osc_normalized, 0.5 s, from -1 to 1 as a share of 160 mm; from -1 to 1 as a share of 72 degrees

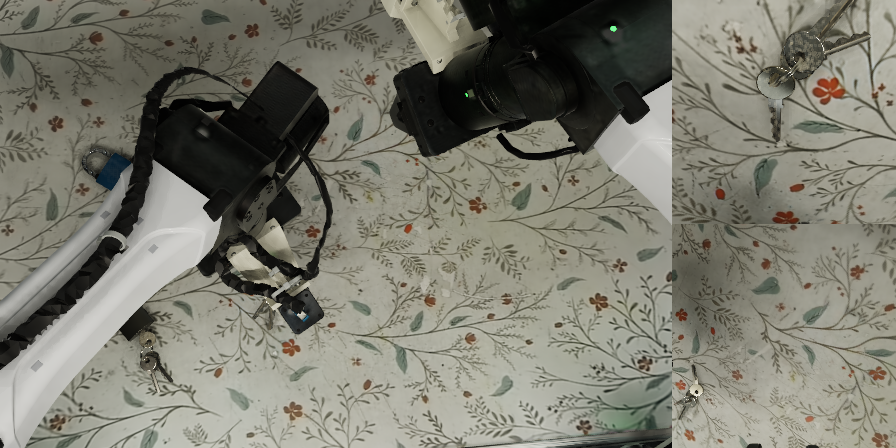R 350 -92 175, 16 35 -92, 38 -88 -27, 20. L 278 69 60, -1 2 -100, -51 86 2, 17. Camera 164 8 760, 16 -4 -99, -9 -100 3

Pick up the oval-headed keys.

[0.000, 0.000, 0.000, 0.000, 0.000, 0.000, 0.58, -0.096, -0.065, -0.121, 0.000, 0.000, 0.000, 0.66]
